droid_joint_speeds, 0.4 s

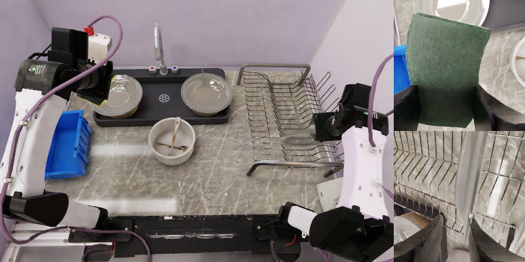R joints -21 69 71 -63 7 69, 265 -396 229, 43 -29 -85, -90 -4 -44, 32. L joints -11 84 107 -69 -10 7, 338 277 345, 71 5 -71, -15 -96 -22, 53. Camera -121 9 860, 51 -3 -86, -2 -100 2

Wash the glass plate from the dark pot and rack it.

[0.05, -0.05, 0.23, -0.29, 0.02, 0.04, 0.62, 0.00, 0.00, 0.00, 0.00, 0.00, 0.00, 0.64]
